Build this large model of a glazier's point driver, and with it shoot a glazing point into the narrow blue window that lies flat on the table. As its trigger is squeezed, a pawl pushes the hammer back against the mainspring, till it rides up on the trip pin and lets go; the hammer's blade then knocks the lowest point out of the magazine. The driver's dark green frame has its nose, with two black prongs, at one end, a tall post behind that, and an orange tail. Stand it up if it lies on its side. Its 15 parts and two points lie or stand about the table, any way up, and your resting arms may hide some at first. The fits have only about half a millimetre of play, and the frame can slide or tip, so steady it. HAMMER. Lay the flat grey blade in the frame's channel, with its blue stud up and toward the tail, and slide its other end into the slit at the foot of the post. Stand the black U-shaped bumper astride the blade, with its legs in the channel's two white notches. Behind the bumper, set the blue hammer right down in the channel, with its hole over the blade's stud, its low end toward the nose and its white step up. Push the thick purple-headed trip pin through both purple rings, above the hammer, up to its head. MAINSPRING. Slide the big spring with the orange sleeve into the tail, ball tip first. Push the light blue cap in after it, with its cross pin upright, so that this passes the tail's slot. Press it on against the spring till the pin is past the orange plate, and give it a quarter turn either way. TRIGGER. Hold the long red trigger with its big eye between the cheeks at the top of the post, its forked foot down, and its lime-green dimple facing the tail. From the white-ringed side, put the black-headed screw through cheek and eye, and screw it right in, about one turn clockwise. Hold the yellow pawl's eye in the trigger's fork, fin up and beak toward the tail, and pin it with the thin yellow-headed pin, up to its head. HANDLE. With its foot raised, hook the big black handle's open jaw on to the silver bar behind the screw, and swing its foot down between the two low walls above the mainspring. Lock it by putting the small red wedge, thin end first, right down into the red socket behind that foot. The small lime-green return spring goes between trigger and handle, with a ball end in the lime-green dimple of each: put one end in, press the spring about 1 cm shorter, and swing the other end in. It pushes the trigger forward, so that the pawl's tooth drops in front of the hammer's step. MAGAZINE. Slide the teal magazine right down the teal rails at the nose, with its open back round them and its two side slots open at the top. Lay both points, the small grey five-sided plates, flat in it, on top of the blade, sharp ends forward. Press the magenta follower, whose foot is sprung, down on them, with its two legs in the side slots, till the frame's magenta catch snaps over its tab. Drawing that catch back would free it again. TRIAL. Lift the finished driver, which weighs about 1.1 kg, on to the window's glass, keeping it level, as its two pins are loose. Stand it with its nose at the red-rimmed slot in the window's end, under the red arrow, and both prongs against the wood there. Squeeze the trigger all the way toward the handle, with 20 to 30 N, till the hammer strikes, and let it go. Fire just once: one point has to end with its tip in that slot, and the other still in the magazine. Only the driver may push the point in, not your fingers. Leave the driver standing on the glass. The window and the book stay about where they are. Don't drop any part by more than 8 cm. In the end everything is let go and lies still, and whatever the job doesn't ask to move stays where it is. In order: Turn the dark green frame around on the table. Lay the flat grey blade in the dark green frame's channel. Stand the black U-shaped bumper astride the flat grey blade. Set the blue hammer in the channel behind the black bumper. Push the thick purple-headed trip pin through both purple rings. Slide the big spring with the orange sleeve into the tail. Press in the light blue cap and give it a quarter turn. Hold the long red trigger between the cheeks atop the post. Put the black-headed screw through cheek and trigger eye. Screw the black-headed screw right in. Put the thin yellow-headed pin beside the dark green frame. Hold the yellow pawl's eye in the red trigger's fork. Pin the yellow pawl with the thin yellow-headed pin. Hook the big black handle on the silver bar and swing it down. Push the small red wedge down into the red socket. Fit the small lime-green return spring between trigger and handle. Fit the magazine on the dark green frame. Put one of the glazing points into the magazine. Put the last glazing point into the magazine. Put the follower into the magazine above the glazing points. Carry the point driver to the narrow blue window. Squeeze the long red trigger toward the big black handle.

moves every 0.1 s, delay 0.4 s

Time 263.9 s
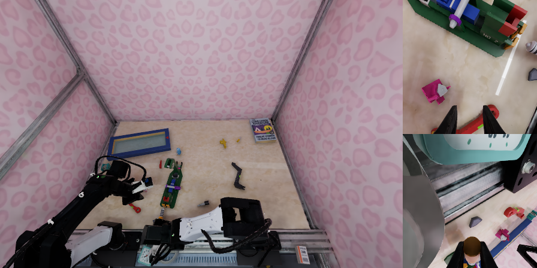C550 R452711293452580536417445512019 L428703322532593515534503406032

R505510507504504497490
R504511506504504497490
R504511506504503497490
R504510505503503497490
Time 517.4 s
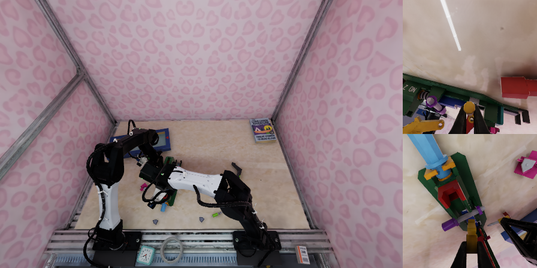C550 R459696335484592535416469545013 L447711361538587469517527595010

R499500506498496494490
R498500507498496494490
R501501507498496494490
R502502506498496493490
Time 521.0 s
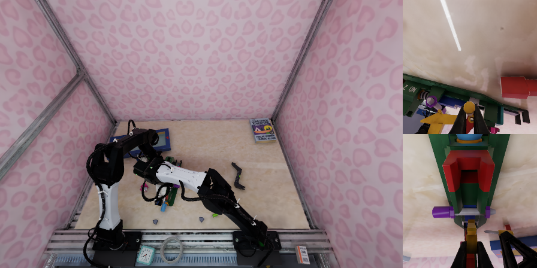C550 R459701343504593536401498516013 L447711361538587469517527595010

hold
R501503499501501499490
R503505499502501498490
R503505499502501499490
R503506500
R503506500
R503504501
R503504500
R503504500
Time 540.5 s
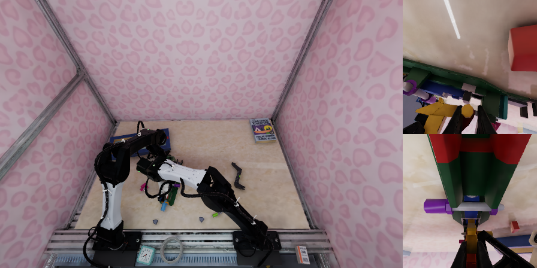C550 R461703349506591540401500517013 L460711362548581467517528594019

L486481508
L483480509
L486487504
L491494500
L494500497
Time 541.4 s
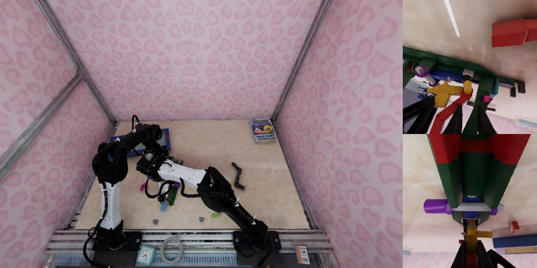C550 R461703349506591540401499516013 L457703365549581467517528595019

L496502501
L497502501
L497502501
L498502500
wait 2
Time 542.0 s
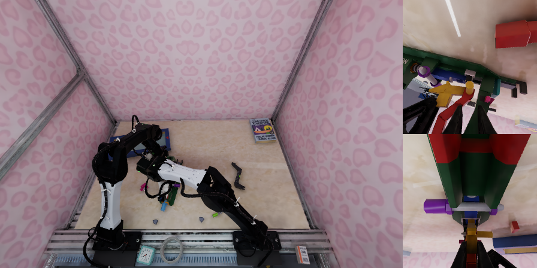C550 R461703349506591540401499516013 L456703365549581467517528594019

hold
hold
R499501499503500500490
R499502498505499499490
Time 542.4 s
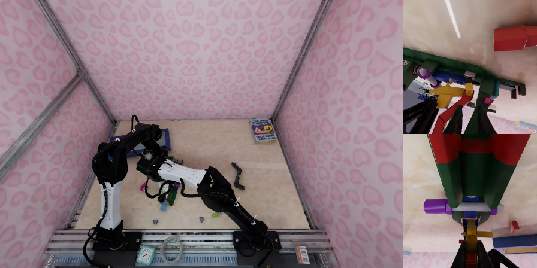C550 R461703349506591540401499516013 L456703365548581467517528595019

R499503500508500499490
R500503501510500499490
R500503500508500499490
R500501501505501500490
R500501501503501501490
R500501501503501501490
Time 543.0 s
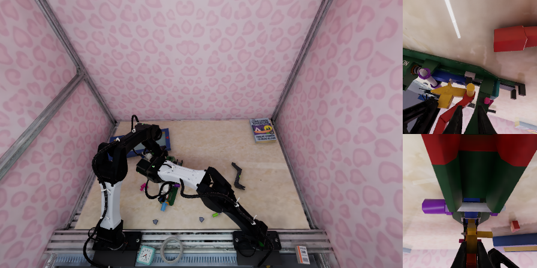C550 R461704349507590544401500516013 L456703365548581467517528595019

R500501501503501501490
hold
hold
R500501502
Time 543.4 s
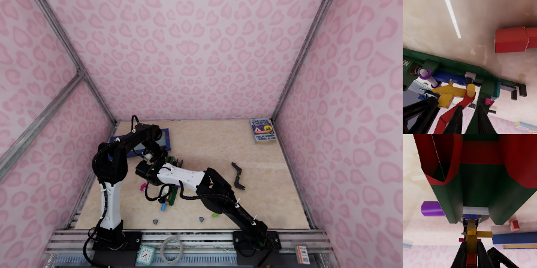C550 R461704349507588547401500515013 L456704365548581467517528594019

R501501502501501500514
R501500502501501499508
R501500502501500499506
R504501501
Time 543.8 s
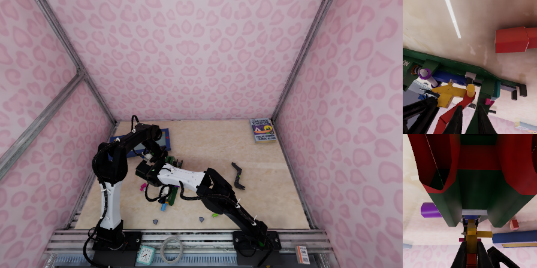C550 R461704348507588548401499516013 L456704365548581467517528594019

R505501500
R505501499
R504501499
R504501499
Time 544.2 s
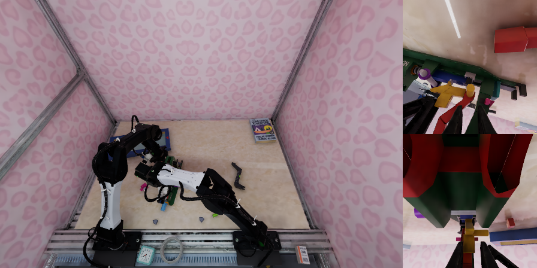C550 R459704349505587549401497515021 L456704365548581467517528594019

R503501500
R503501500
R502501499
R502501499
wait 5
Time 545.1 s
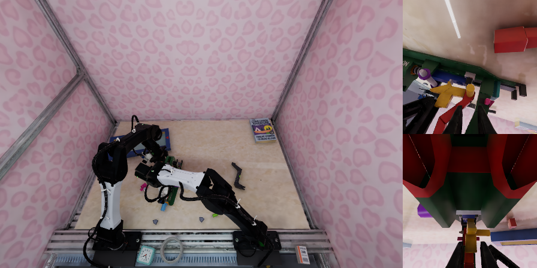C550 R460704348506587549401499515021 L456704365548581467517528595019

L500499499502502500500
L499498498503504501500
L495496498508509502500
L491492498513513504500
R498497498 L488488497517517505500
R498493496 L486483499521520505500
R499486491 L485480501524521505500
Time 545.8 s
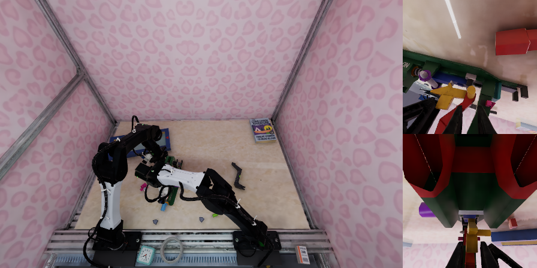C550 R460704348507587549401499515021 L455705364547582467519528594019

R501481487 L485482501524522506500
R514476485499499500500 L485484501523521506500
R526472484499497501500 L486486503523521506500
R528472487500497502500 L491488504519517505500
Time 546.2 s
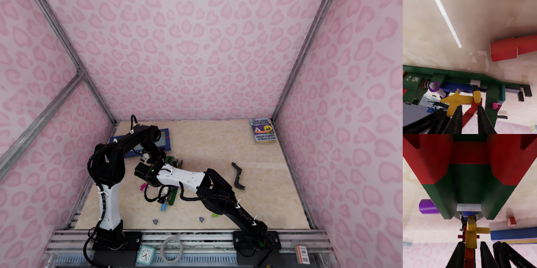C550 R460702349507587550401499515021 L451703362539588472533516593019

R531469489500498505507 L492488505519517505500
R530472491500498508507 L493488506520518505500
R528481492499499506500 L494488505518516504500
R524488497498506508505 L494487505520517504500
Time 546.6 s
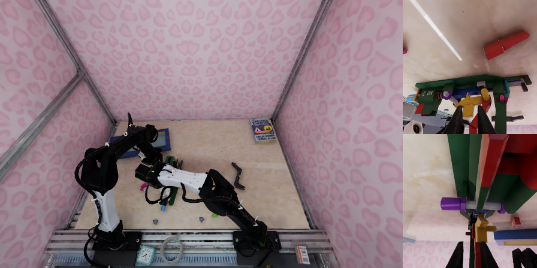C550 R467699344510587548401504514021 L446700360530593481548502588019

R518493500497513511505 L494487505523519505500
R520500500496519513507 L493488503524521506500
R521502500495523514505 L494487505526522506500
R520500500496526515506 L494487508527522506500
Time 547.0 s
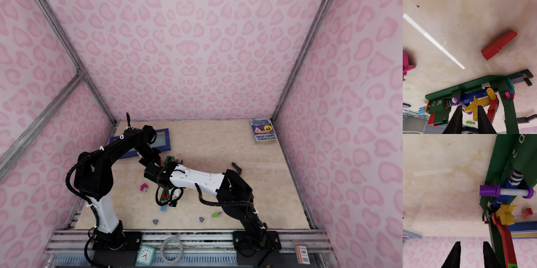C550 R476692342507587549401501513029 L443699359526596489560493580019

R518499500496527516500 L494487509527523506500
R519500499496527515500 L495487510527523506500
R520500498496527515500 L496486511528523506500
R521500498496528515500 L495486512528522507500
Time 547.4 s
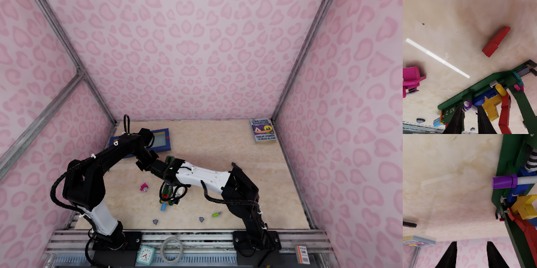C550 R483694345510588546406494533037 L440698355520598500574484565019

R521500497496528514500 L494484513529522507500
R521500497496528514500 L495484514529522506500
R521501497496528514500 L497484514529522506500
R521501496496528513500 L500486515529523506500
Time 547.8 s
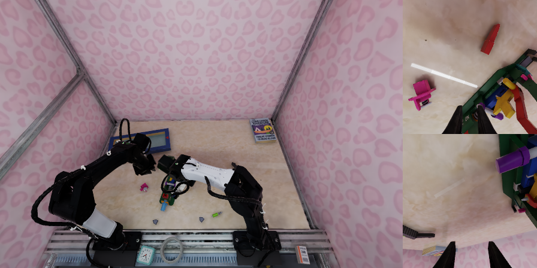C550 R489695347513590542418486556039 L437698352518597514587478545019

R520501496496528513500 L503488515530523506500
R519501496497528513500 L505488516530523506500
R520502496497529513500 L505487517531522505500
R520501496497529513500 L506484519532522505500
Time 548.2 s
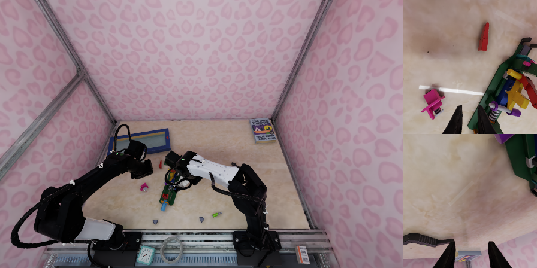C550 R496696349516592536438481576039 L435699349518594528595476521019

R519501496497529513500 L505483519532521505500
R518501496497529513500 L506481520529518504500
R518501496497529513500 L507479521526516502500
R518501496497529512500 L507477522522511501500
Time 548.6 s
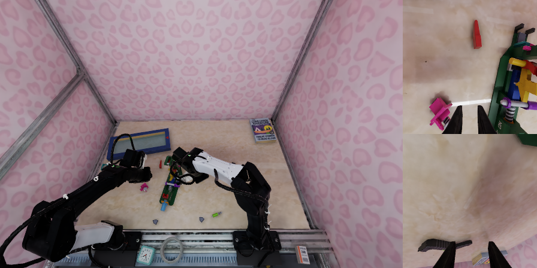C550 R503698350518593531462477590039 L434702346521589540598479497019

R518501496498529512500 L507477522518507499500
R517501495498528512500 L506477521515504499500
R517501495498528512500 L505478519513502498500
R516501497498529512500 L504480518512501498500
